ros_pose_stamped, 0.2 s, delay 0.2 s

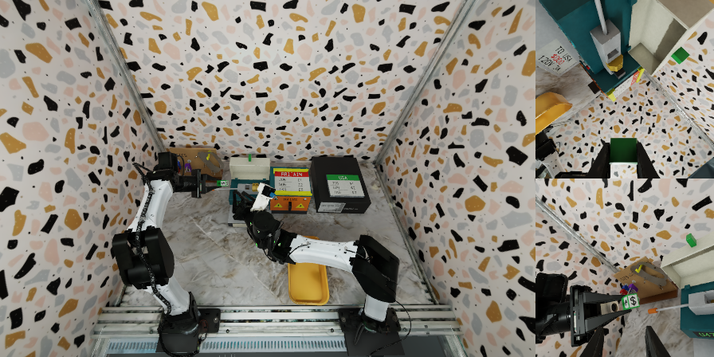R 333 139 286, 89 46 2, 34 -61 -72, 36. L 410 231 246, 38 -80 -46, 78 1 62, 22. Camera -100 59 905, 63 -2 -78, -1 -100 2
right_pose: {position: {x: 0.3330, y: 0.1386, z: 0.2859}, orientation: {x: -0.690, y: 0.111, z: -0.574, w: 0.426}}
right_gripper: {position: 0.0358}
left_pose: {position: {x: 0.4105, y: 0.2306, z: 0.2456}, orientation: {x: 0.697, y: 0.496, z: -0.087, w: 0.510}}
left_gripper: {position: 0.0219}

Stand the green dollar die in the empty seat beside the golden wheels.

right_gripper: {position: 0.0357}
left_pose: {position: {x: 0.3940, y: 0.2054, z: 0.2611}, orientation: {x: 0.631, y: 0.544, z: -0.213, w: 0.511}}
left_gripper: {position: 0.0159}
